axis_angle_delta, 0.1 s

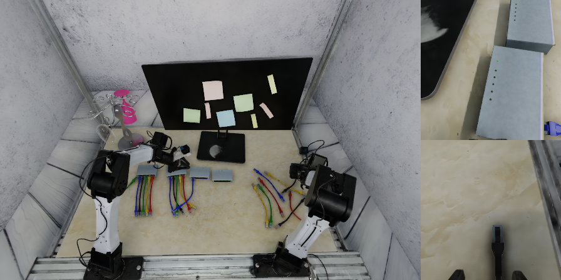R 409 -471 44, 73 -7 -68, -10 -99 -1, 34. L 427 64 55, 8 -78 -62, -99 -12 2, 12. Camera -146 -47 877, 67 -1 -74, -1 -100 -1

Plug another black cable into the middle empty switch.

right position: 0.5 -0.6 -1.8; rotation: -0.78 0.12 0.61 0.3; gripper: 3.5
left position: 0.0 0.0 0.0; gripper: 1.1
